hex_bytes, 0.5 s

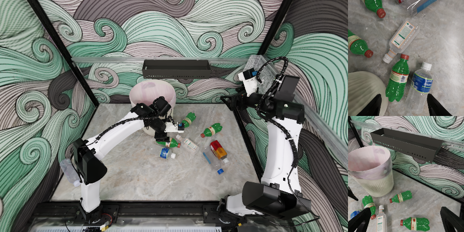R 246 383 450, -53 35 77, 82 0 57, 94. L -26 614 386, 40 91 12, -7 16 -99, 66. Camera 801, 0 76 65, 100 0 0

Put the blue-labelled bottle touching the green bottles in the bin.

80080080080080080000074389697767F7429B449D
